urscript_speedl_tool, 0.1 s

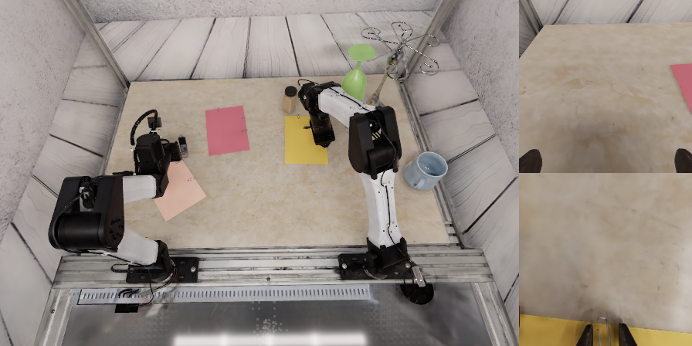R 215 810 550, 29 96 2, 10 -1 -100, 21. L -325 735 518, -14 43 89, 99 6 13, 95. Camera 825, -2 88 47, 100 2 0

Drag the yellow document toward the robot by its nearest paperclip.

speedl(in_tool([0.011, 0.002, -0.019, 0.00, 0.00, 0.00]), a=5) # right
rq_move(249) # right
speedl(in_tool([0.000, 0.000, 0.000, 0.00, 0.00, 0.00]), a=5) # left
rq_move(1) # left
